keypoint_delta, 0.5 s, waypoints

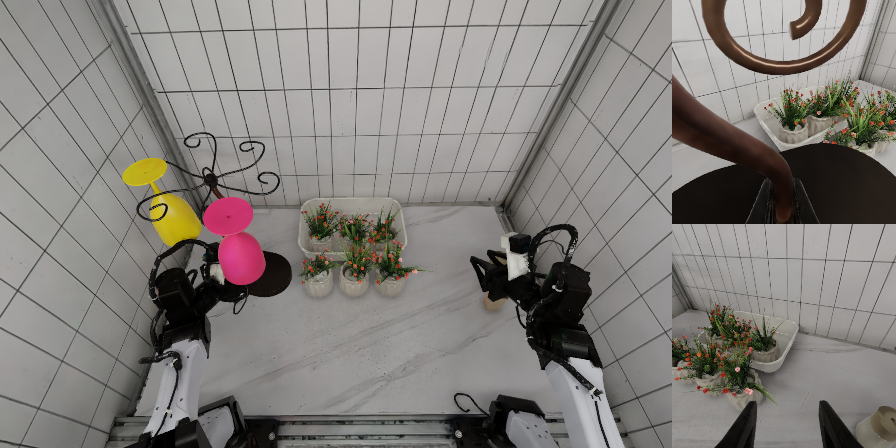R 324 618 430, -38 24 89, 92 4 38, 43. L -231 656 454, 51 17 84, 86 1 -52, 11. Camera 905, -1 75 66, 100 2 0

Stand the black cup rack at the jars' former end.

R500497500498497500506494504 L470543529458501525473502508
